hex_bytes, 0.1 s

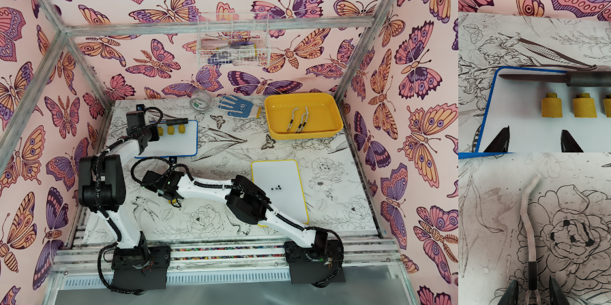R -236 952 413, -18 85 49, 98 17 6, 28. L -348 878 637, -8 68 73, 99 0 11, 48. Camera 974, -1 86 51, 100 1 0

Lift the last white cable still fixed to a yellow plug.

8018078158087FD7FAB3E8008008008008008007C7
